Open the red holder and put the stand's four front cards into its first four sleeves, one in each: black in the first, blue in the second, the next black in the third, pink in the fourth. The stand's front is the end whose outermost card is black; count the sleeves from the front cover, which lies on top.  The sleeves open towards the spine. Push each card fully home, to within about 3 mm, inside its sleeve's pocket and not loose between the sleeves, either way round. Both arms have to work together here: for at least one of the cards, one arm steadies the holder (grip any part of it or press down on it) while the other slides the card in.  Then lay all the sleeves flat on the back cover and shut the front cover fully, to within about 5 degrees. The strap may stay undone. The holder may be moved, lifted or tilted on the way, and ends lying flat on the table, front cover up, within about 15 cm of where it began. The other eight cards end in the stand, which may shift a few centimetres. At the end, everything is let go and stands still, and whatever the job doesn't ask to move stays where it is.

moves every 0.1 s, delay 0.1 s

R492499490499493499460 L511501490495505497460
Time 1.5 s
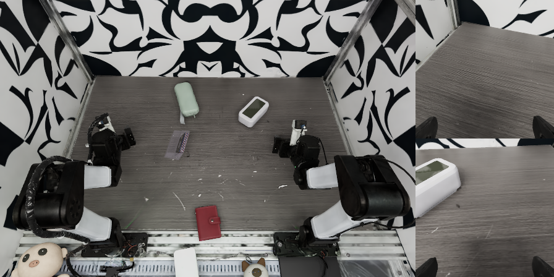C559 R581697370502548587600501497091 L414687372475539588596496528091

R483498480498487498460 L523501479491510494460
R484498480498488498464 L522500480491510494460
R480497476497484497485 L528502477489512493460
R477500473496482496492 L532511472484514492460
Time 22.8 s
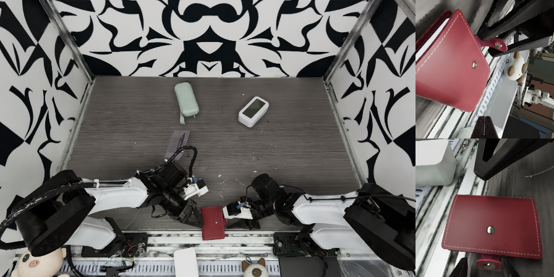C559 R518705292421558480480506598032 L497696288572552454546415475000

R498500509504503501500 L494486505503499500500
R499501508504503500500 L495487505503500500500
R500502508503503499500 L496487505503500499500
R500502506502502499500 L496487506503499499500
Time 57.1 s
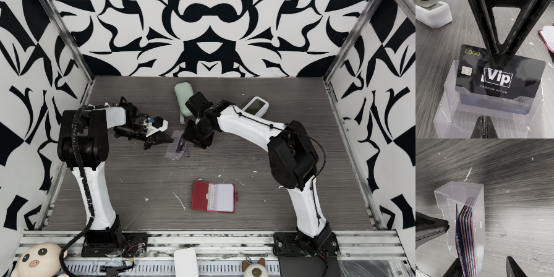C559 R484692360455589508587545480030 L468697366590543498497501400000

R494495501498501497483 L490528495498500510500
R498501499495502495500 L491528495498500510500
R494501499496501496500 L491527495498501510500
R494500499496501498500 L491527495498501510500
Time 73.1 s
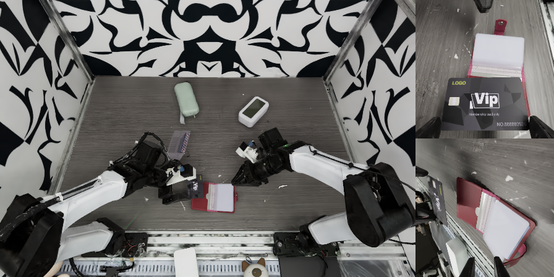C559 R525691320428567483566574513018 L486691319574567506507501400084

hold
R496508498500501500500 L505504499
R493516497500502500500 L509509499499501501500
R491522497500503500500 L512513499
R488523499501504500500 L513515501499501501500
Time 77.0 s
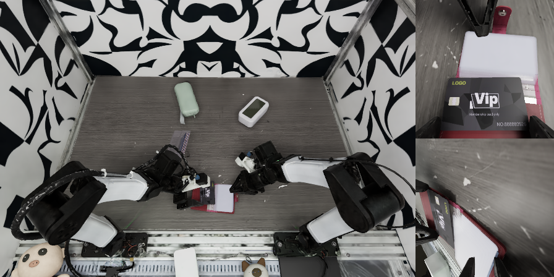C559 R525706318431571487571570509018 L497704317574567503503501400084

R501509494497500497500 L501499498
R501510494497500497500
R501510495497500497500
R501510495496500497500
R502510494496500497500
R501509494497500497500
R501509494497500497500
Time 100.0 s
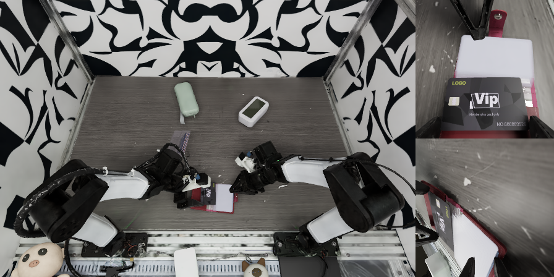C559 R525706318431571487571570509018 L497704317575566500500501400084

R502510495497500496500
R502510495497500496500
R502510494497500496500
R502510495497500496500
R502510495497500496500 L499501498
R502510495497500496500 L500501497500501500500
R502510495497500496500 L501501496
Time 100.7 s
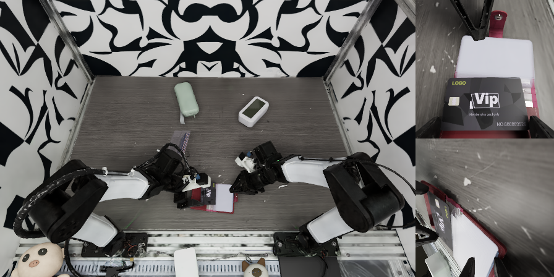C559 R525706318431571487571570509018 L497704317575566500500501400084

R502510495497500496500 L502501496500502500500
R502510495497500496500 L502501495
R502510495497500496500 L502501496500502500500
R502510495497500496500 L501501497
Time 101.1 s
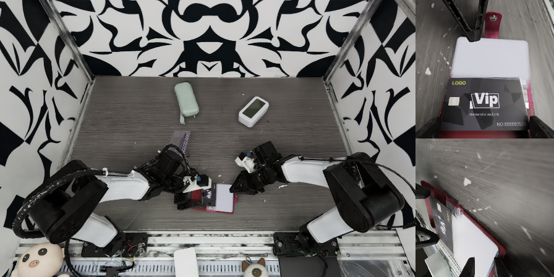C559 R525706318431571487571570509018 L498704316575566499498501400084

R502510495497500496500
R502510495497500496500
R502510495497500496500
R502510495497500496500
R502510495497500496500
R502510495497500496500
R502510495497500496500
R502510495497500496500 L500500497
R502510495497500496500 L500500496
R501510495497500496500 L501500497500502499500
R501511495497500496500 L501500499500503499500
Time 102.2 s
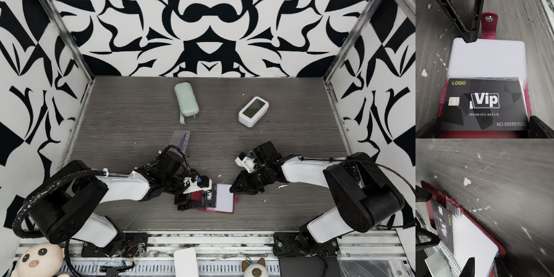C559 R525706318431571487571570509018 L498704315575566499497501400084

R501511495497500496500 L503500500500504498500
R501511495497500496500 L505500501500506497500
R500512495497500496500 L507500502499505498500
R500513495497500496500 L509499502499505498500
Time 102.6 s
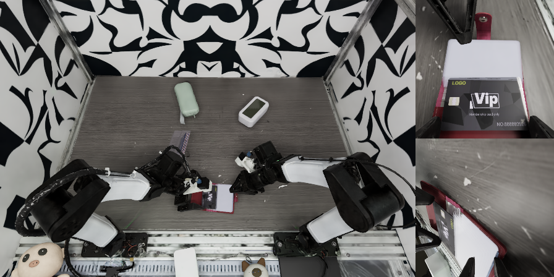C559 R525706318431571487571570509018 L499704314576565496493502400084

R500512495497500496500 L510499502499503498500
R500513494497500496500 L511499502
R501513494496500496500 L513499501
R501513494497500496500 L515499501
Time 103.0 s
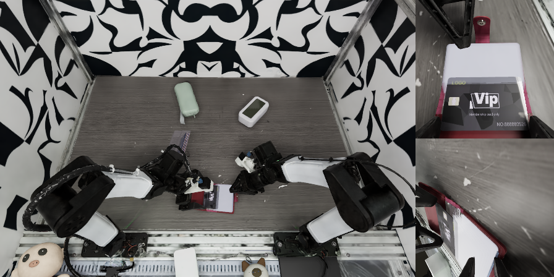C559 R525706318431571487571570508018 L500704314576565494491502400085

R501513494497500496500 L517499501
R501513494497500496500 L517498501
R501513494497500496500 L514497502
R501513494497500496500 L513497502
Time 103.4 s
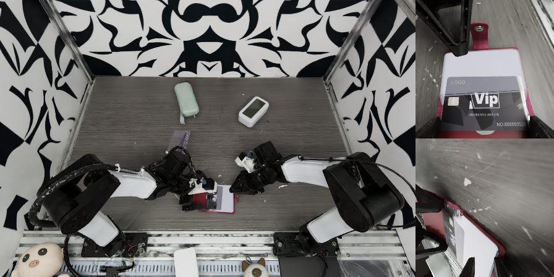C559 R525706318431571487570570508018 L503705314576565493490502401085

R501513494497500496500 L513497503
R501513494497500496500 L514497503
R501513494497500496500 L515498503
R502513494497500496500 L512498503
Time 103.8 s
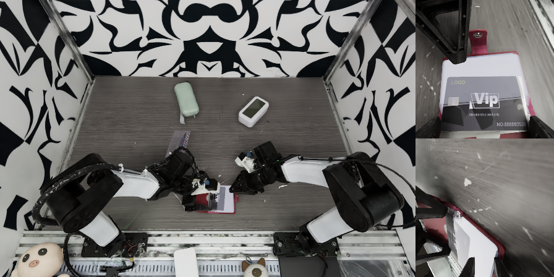C559 R525706318431571487570571508018 L506705313576565493489502401085

R502513494497500496500 L509498504
R502513494497499496500 L506498504
R502513494497499496500 L506498504
R502513494497500495500 L506498504
R502513494497500496500 L506498504
R502513494497500496500 L505498504
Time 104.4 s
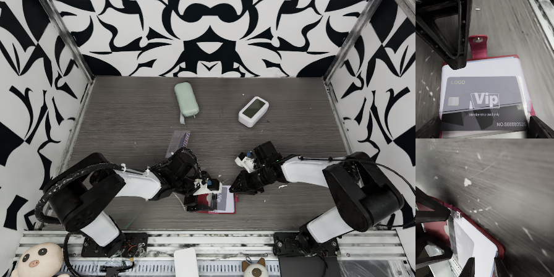C559 R525706318430571487570571507018 L507705313576564493489502401085

R502513494498499496500 L504498504
R502513494498499495500 L503498503
R502513494498499496500 L502498503
R502513493498499496500 L501498503
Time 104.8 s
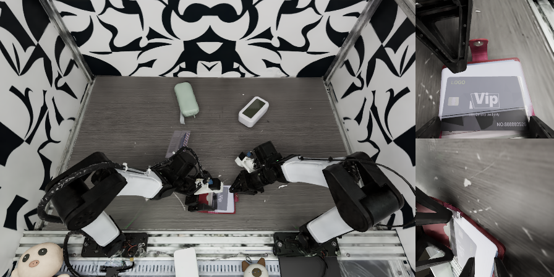C559 R525706318430571487570571507018 L508705313576564492489501401085

R502513494498499496500 L501499503
R502507492498496500511 L501499502
R503502491498492504511 L500499502
R503497490499489507507 L500500501500500500500
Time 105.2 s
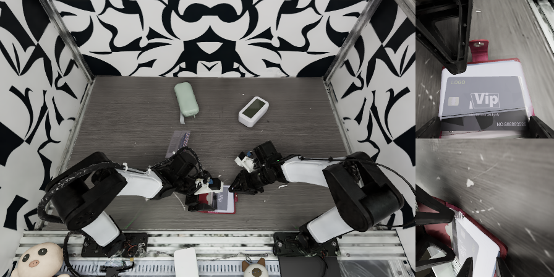C559 R524705319429569486568573509027 L508705313576564492490500401085

R505494489499487509500 L500500500
R504484490496490512500 L501498501501501498500
R502475494494493516500 L501497500502501497500
R499476496495496514500 L501498500502502498500
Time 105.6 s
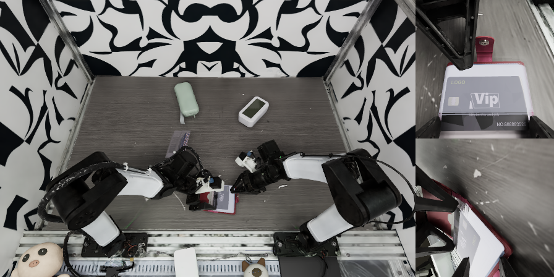C559 R527703317425563480562578514028 L509704314577563493491500400085

R499476501495498517500 L500496499502502494500
R501477505496499519500 L498496498502503492500
R502477509496500520500 L497496496502503490500
R499485509493502518500 L492501493500503490500
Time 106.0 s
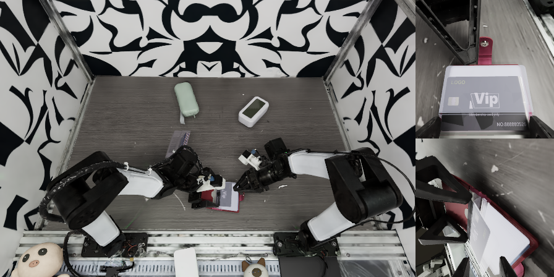C559 R529699319417552478551586510028 L511701316582557495491504400085

R496491507490503515500 L490504491499503491500
R495496506488504512500 L489505491499503491500
R495495507491504510500 L491502491500503493500
R493494508496503504500 L491503491499503493500
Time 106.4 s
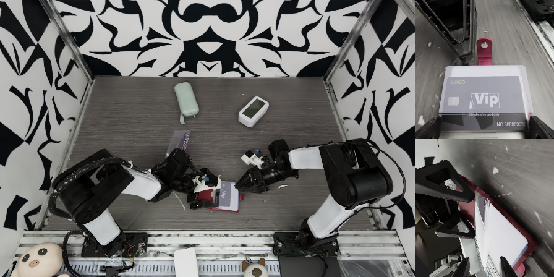C559 R529699318413543476544590500028 L510702316586551495492503400085

R492493507499502499500 L490504491499503492500
R491494505500501495500 L488508490498503492500
R493495505501500496500 L488507490498502494500
R495495505 L492501490500503495500
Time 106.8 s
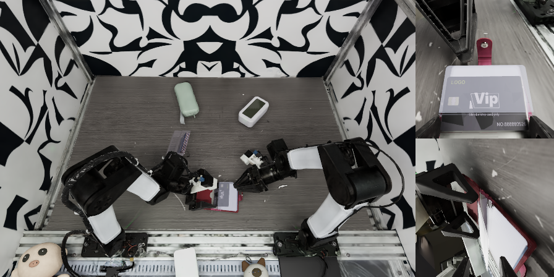C559 R527699319413543476545589496028 L509704315589546494492502400085

R497497507 L494498491501503496500
R497496506 L493500491501503498500
R497495506 L492504491
R497495506 L491506490
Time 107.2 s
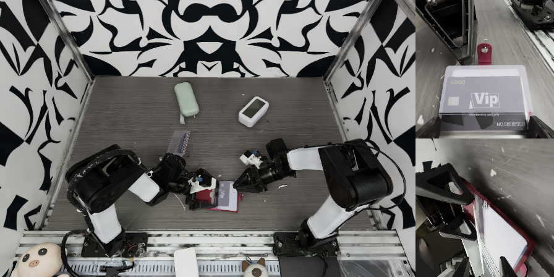C559 R527699319414545476547588495028 L509702315591542494492503400085

R497495506 L492505492
R497496504 L495503495
R498498502 L498501498
hold
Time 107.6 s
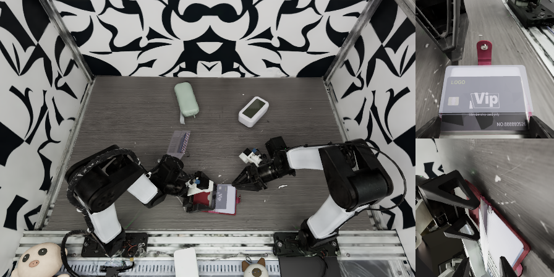C559 R526698320414545477547588497028 L507703313590542492491502400085

hold
hold
hold
hold
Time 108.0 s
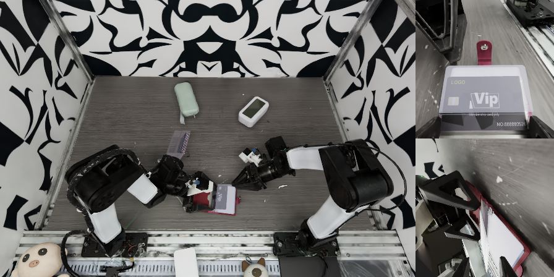C559 R526698320414545477547588497028 L507703313590542492490503401085

R499502497500506500500
R497504494499511500500
R498504493499510500500
R495505499499507500500
R493505505500504500500
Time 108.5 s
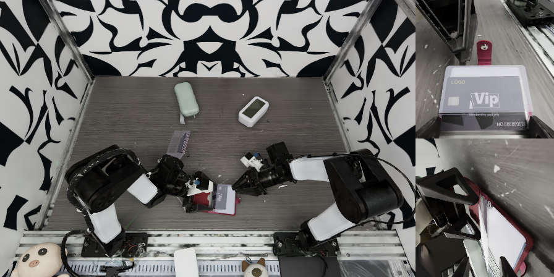C559 R526698317412544482546588493028 L507703313590542492490503401085

R494506503
R495508499
R496509498
R496511496498502499500
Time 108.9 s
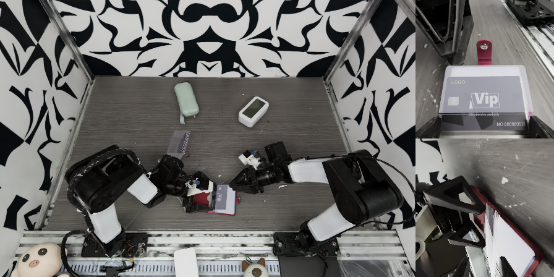C559 R523698319411544485545589494028 L507704313590542492490503401085

R497511496498502498500
R499511496497501498500
R500510497497501498500
R501509497
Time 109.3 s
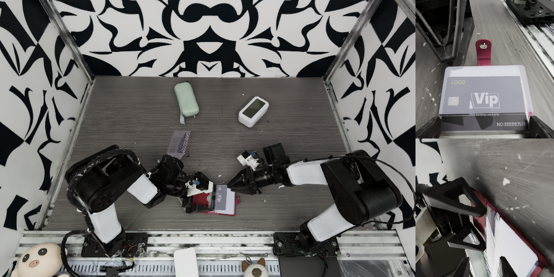C559 R522699319411544486545589493028 L507704313590543491490502401085

R501508497 L501498501
R501508497 L501498501
R501508496 L501498501
R501506497 L501498501
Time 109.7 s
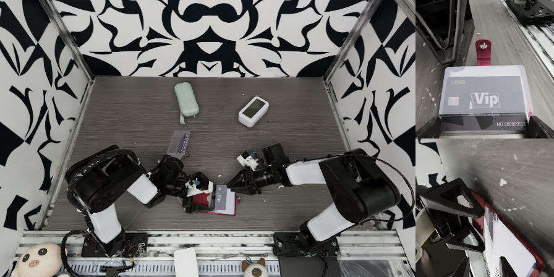C559 R522700319412544485546589492028 L507704313590543491490502401085

R501503498
hold
hold
hold
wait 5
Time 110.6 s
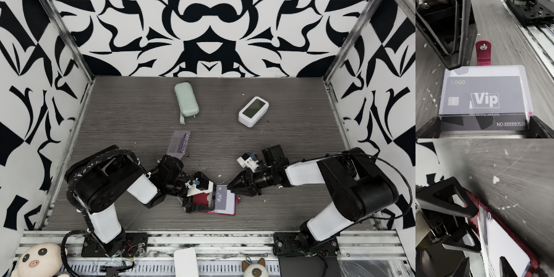C559 R522701318412545485546588491028 L507704313590542492490502401085

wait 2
R500500500500500500495 L500500501500500500514
R501500500500500500495 L500501501500500500507
R500500500500500500495 L498494500500500500505
R500500500500500500495 L497488500
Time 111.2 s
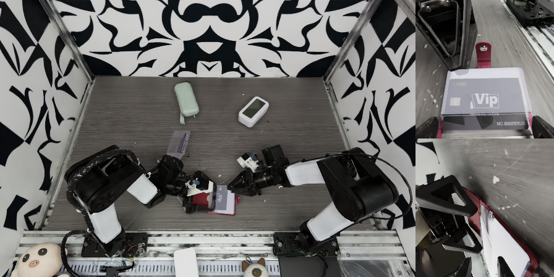C559 R522701318412545485546588491024 L507703313590542492490503401090

R503505498498501497495 L491480505
R506509496495502494495 L485479510497500503500
R507510495494503489495 L480485515496500504500
R507508495494503485495 L478490516495501505500
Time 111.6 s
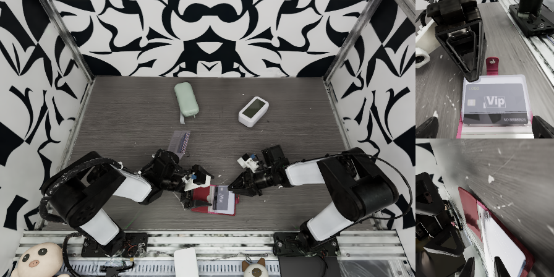C559 R523702318413547485549587489017 L505694317592540496493507400090

R506505496494503483495 L477496513494503506500
R504501498495503481495 L476496511493503506500
R503498502497503481495 L474495514494504504500
R502495502498503481495 L471495517494504504500
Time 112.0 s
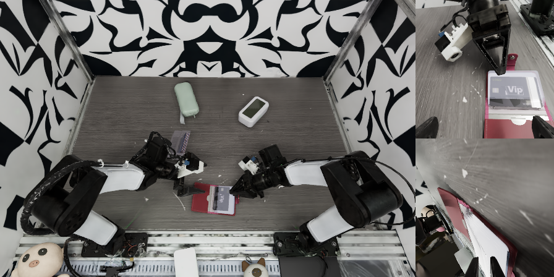C559 R524704316422561484563576484007 L498689327590543499496506400090

R502493503499503482495 L470496519494504503500
R503496503499504486495 L479501507494505503500
R504498504499504484500 L479504504492505503500
R504498504500504483500 L477504507491505503500
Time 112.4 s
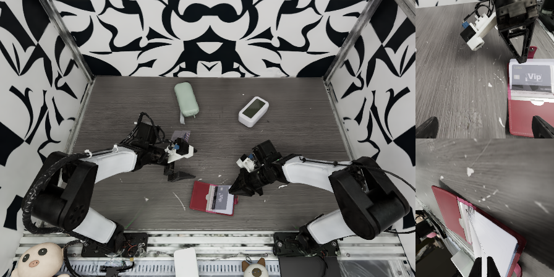C559 R523701316429568483570569485004 L490686337589545501497508400090

R504496504500504480500 L472499517492503502500
R505498504500504484508 L479499511493503501500
R505498504500504484500 L480500506493504500500
R505497505501504483500 L478500507492504500500
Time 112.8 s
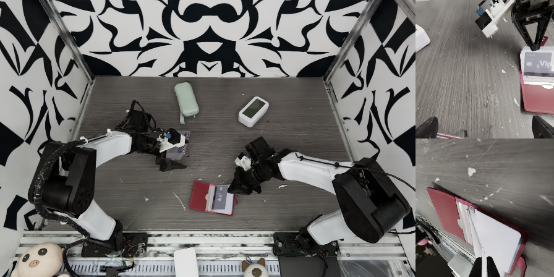C559 R521700316439577483579559485004 L482685346587549501497508400090

R504496505501504480500 L474497516492503500500
R505498505500504484500 L479497511492502499500
R506499504500504484500 L481498508492503499500
R506499503499504482500 L480500508490503499500
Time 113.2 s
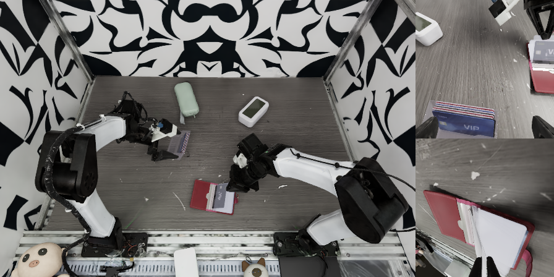C559 R520698317448584485585550485004 L475683354586551502497508400090

R504498502499503480500 L476499516490502500500
R505499502499503484500 L481500509491501499500
R506499502500503483500 L481505506491501499500
R505499502500503481500 L480512507490502499500
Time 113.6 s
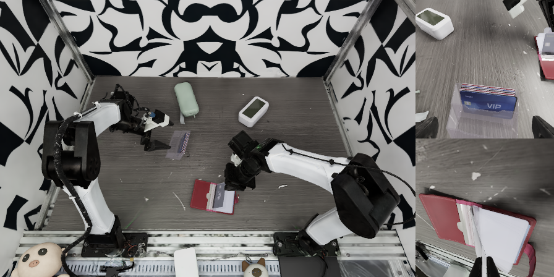C559 R519697317459590485591539484004 L468682363586551502497508400090

R505498502500503480500 L479514513490502500500
R504497502500502477500 L484512505491501500500
R504497501500502474500 L493507493491501499500
R504496502500502471500 L500504486491502499500
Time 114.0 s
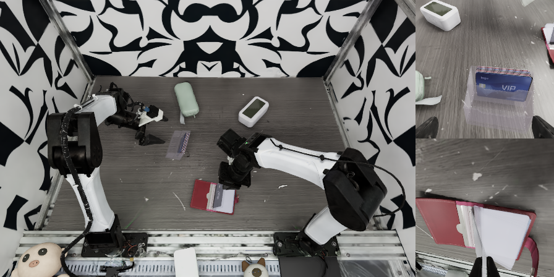C559 R516695318476596484596521485004 L462684369585552501497507400090

R505496501500502470500 L501504488491501499500
R501497502501502472500 L501504489492501499500
R498498504501501475500 L501504490492501499500
R501499504501501481500 L501504491493501499500
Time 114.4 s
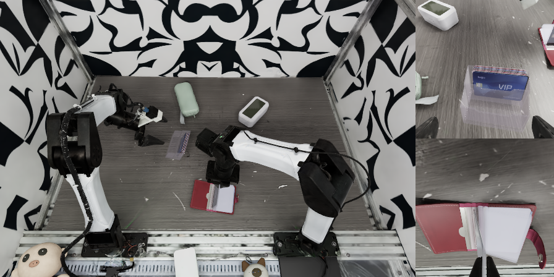C559 R512694319495599484599502486003 L462684368585552500496505400090

R502502504502501489500 L501504493494501499500
R503504505502500495500 L501502496496500499500
R502505505502500497500
R503507505502500497500
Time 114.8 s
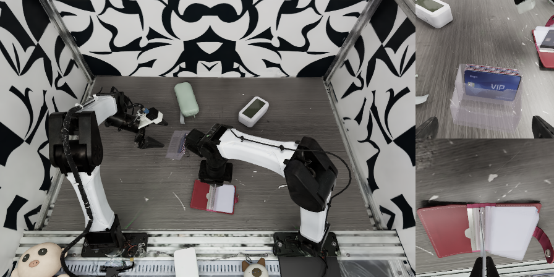C559 R509693319502599484599496486003 L462686366586551496496500400090

R503510505503500497500
R504513505502500496500
R506515504502500496500
R507514503501500495500
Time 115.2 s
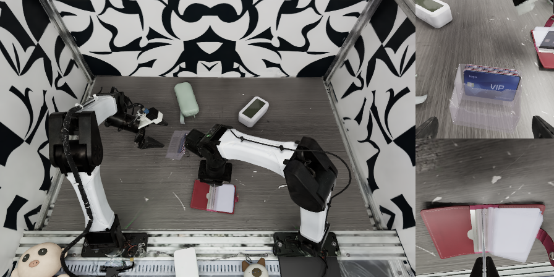C559 R508694320500599485599498486003 L462685366586551496496499400090

R509515502501500495500
R511516501500500494500
R513516500500500493500
R513515500500500493500
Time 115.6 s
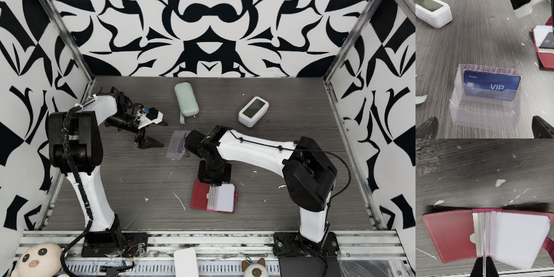C559 R508696320499599486599499486002 L462686366586551496496499400090

R513513500500500493500
R513512500500500493500
R513512500500500493500
R513511500499500493500
